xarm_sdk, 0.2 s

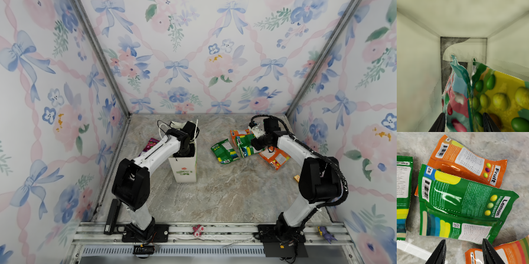R 435 -255 100, 49 13 -86, 46 -88 13, 43. L 338 138 122, 26 -2 -96, 5 -100 4, 44. Camera -116 78 887, 62 -1 -78, 0 -100 1
right.set_servo_cartesian([434.9, -255.3, 99.8, 171.3, -29.2, 31.9])
right.set_gripper_position(394)
left.set_servo_cartesian([337.6, 138.1, 122.3, 177.8, -15.2, 3.2])
left.set_gripper_position(404)

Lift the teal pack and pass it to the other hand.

right.set_servo_cartesian([434.8, -255.3, 99.7, 171.3, -29.1, 31.9])
right.set_gripper_position(402)
left.set_servo_cartesian([334.6, 141.9, 122.4, 180.6, -15.3, 0.4])
left.set_gripper_position(406)
